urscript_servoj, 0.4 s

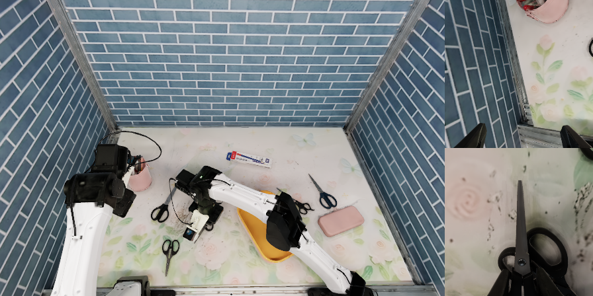R joints 59 149 140 -84 -4 -93, 245 115 37, -10 2 -99, 48 88 -3, 23. L joints 2 64 77 -79 -24 26, 220 382 263, 36 42 -83, -22 -83 -52, 70. Camera -118 78 887, 64 -2 -77, -1 -100 2
servoj([1.0238, 2.5991, 2.4521, -1.4585, -0.0723, -1.6316]) # right
rq_move(188) # right
servoj([0.0360, 1.1123, 1.3436, -1.3751, -0.4273, 0.4484]) # left
rq_move(52) # left

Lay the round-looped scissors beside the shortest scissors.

servoj([1.1207, 2.5212, 2.3762, -1.4304, -0.1109, -1.7944]) # right
rq_move(201) # right
rq_move(49) # left
